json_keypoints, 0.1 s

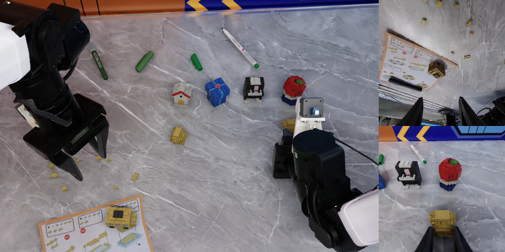R 400 -191 32, 89 -2 -45, -1 -100 3, 26. L 294 156 126, -20 -24 -95, 77 -63 0, 46. Camera -13 17 703, 54 -2 -84, -1 -100 2
{"right": {"points": [292.7, -188.9, 86.5, 399.9, -168.1, 31.7, 399.6, -213.8, 32.9]}, "left": {"points": [317.8, 185.4, 240.1, 319.5, 135.2, 126.2, 268.4, 177.1, 126.1]}}

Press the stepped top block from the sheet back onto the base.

{"right": {"points": [307.7, -195.1, 80.1, 417.2, -192.3, 30.2, 416.1, -212.2, 30.4]}, "left": {"points": [318.0, 185.5, 240.0, 319.9, 135.0, 126.1, 268.0, 177.4, 126.2]}}
